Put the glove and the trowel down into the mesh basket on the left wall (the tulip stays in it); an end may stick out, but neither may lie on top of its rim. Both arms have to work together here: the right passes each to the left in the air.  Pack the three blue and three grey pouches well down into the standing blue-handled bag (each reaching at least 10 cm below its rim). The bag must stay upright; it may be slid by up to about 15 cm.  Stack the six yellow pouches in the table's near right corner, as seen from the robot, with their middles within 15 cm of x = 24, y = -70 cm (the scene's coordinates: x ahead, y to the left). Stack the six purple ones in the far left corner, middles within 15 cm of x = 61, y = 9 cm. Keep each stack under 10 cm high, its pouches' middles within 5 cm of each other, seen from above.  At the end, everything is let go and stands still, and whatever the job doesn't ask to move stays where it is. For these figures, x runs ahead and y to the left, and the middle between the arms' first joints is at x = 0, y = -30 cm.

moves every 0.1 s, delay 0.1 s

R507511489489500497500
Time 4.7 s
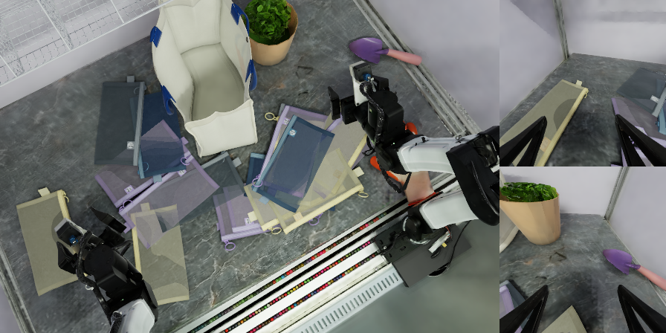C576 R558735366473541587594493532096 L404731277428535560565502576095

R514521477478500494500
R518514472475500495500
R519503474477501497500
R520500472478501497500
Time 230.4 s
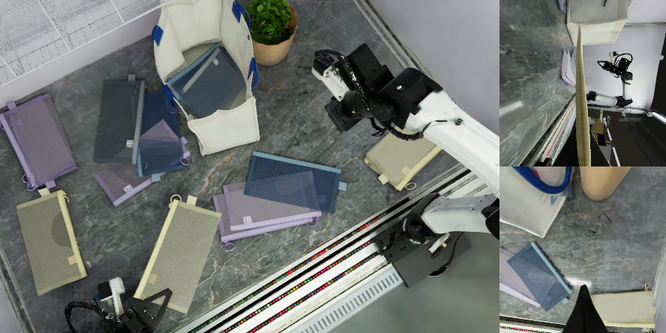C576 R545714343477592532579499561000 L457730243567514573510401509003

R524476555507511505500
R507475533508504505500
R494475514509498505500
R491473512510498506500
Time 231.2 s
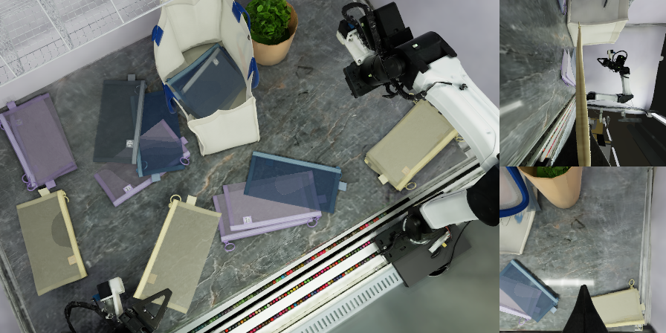C576 R554712358480592534587500550000 L457730243567514573509401510003

R498488505505500503500
R499493502503500501500
R500497502
hold
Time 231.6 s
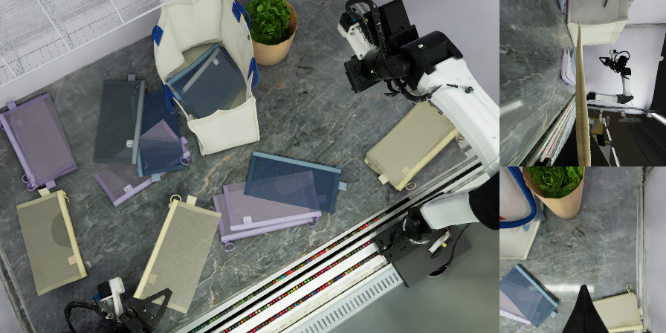C576 R553708360478590538587500550000 L457730243567514573509401510003

hold
hold
L510485514498503500500
L521469529496507498500
L533465537498515503500
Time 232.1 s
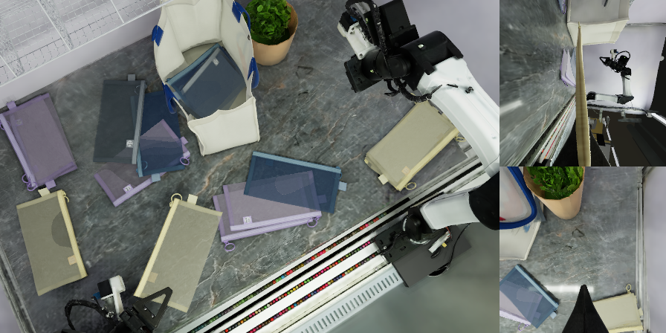C576 R553708360477589539586500550000 L459729245569515571511401510003

L537467538499518503500
L536478538499518502500
L535487539499518503500
L533493541499516503500
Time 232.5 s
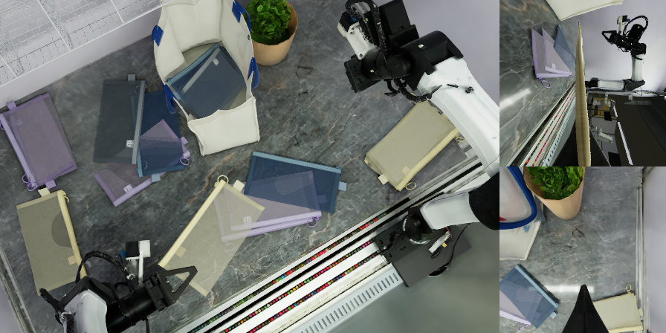C576 R553708360477589539586500550000 L473720255584522549523403505003

L531495544500514504500
L530495545500511503500
L530494547501510503500
L532492547502508502500
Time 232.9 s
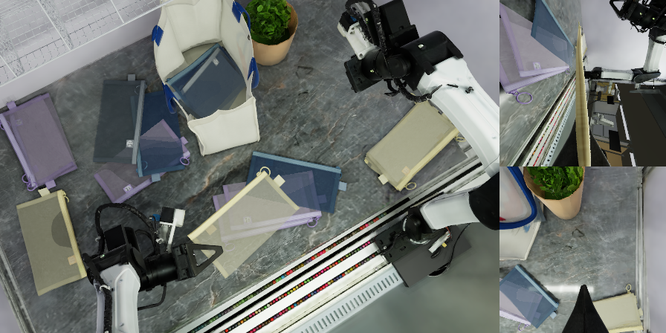C576 R553708360477589539586500550000 L486719265592528529528404503003

L534492547503507503500
L536495546502505502500
L538496546502504503500
L540495547504502503500
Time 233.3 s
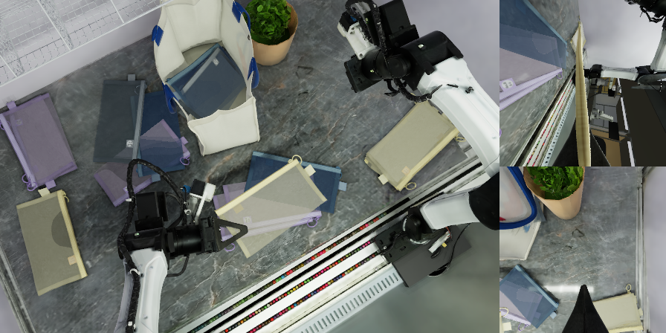C576 R553708360477589539586500550000 L499717275594529517530405501003

L542492549506500503500
L544491549507498502500
L546490550507496501500
L549490551508493500500
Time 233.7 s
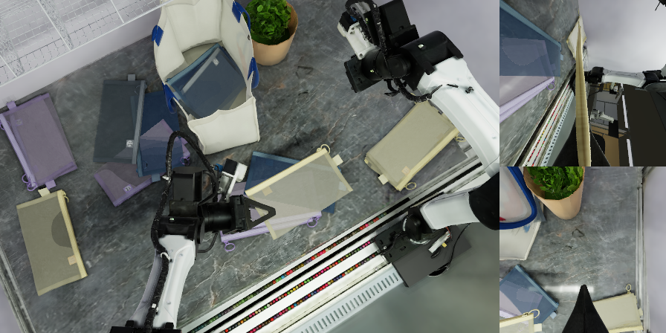C576 R553708360477589539586500550000 L513717284594532511532405502003

L551488553509491499500
L555488555510488497500
L557486558511486495500
L560487559511484493500
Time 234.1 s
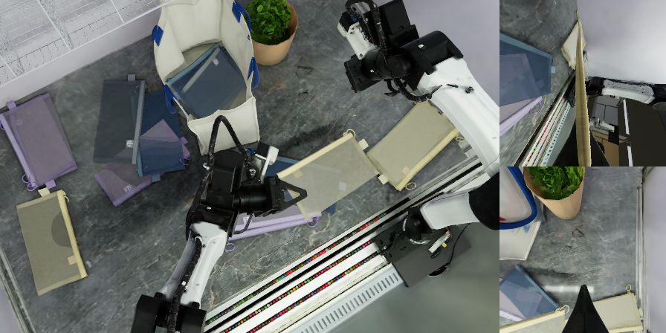C576 R553708360477589539586500550000 L530719294593534514534406504003

L561486559511482491500
L563487556512481488500
L563486553512481486500
L565487548511481482500
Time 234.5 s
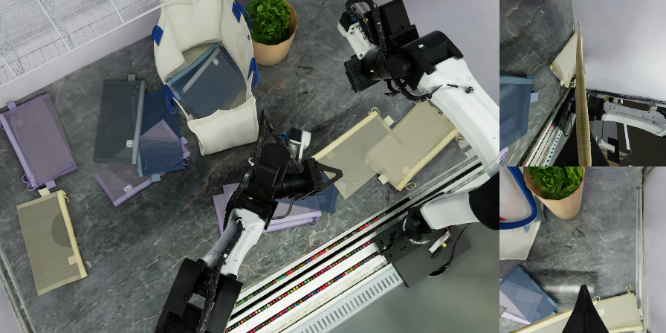C576 R553708360477589539586500550000 L551723306592531524530405507003

L565486544511481480500
L566493534509482479500
L566499525507484479500
L552509517505488488500
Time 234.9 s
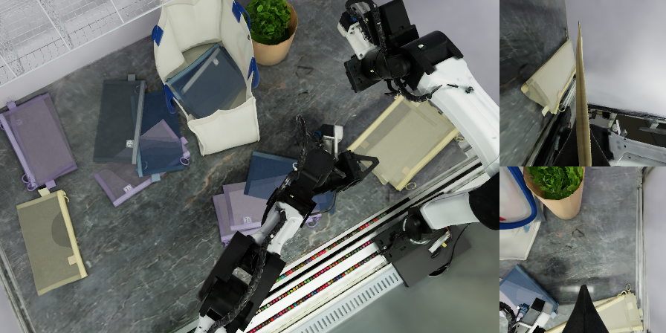C576 R553708360477589539586500550000 L573730314591522535520402510003

L537517513503492497500
L518511514504494501500
L510507516505495502500
L504508514507495500500
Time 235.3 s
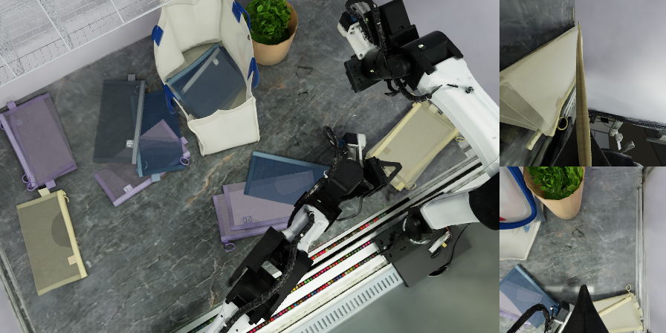C576 R553708360477589539586500550000 L586738313590523537519403514003

L501512512507496498500
L499514510506496498518
L498513509505496499518
L498506509506496498511
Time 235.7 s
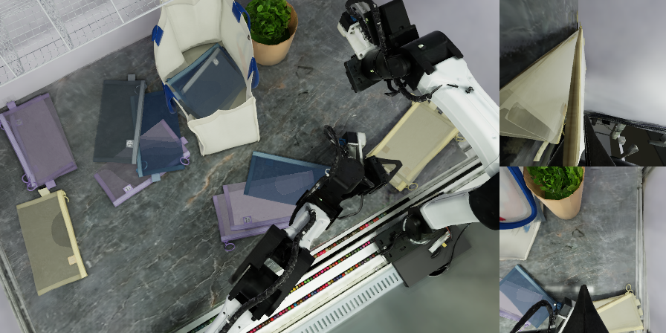C576 R553708360477589539586500550000 L587742315589524538520403514014

L499496510507497497500
L496505507501497507500
L492517503495498519500
L491514502493498523507
